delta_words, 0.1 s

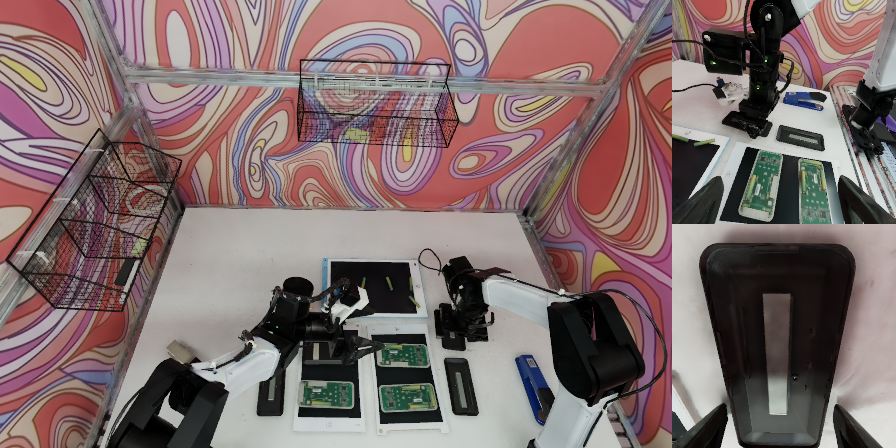R 322 879 408, 0 100 0, 99 0 -12, 75. L 95 712 345, 97 21 9, 12 -18 -98, 79. Camera 894, 2 75 66, 100 -3 0

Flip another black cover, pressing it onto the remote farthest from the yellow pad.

R right 0 close 1 L left 24 up 34 away 19 tipaway 9 cw 4 tipright 10 open 1
